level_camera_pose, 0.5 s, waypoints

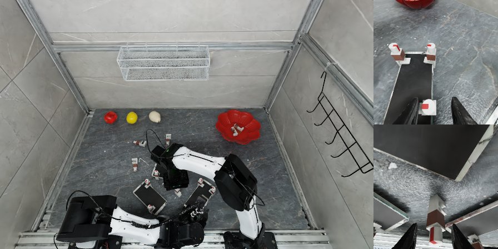R -47 816 320, 0 99 -13, 98 2 19, 44. L 60 814 233, 54 51 67, 79 -3 -61, 39. Camera 879, 0 76 65, 100 0 0
R488704330500599487598502519044 L515704308554551567579497439039

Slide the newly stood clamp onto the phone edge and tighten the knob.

R487700329498600502559499581044 L514708309552553567579500439040
